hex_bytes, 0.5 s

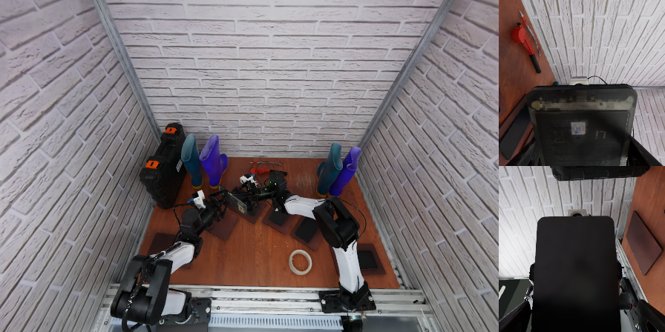R -51 730 431, -97 1 -24, 2 100 -4, 93. L -94 725 437, 60 2 80, 0 -100 3, 73. Camera 936, 1 77 64, 100 -1 0

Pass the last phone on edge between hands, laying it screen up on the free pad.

8077FD80280080080000C8008008008008008005BA
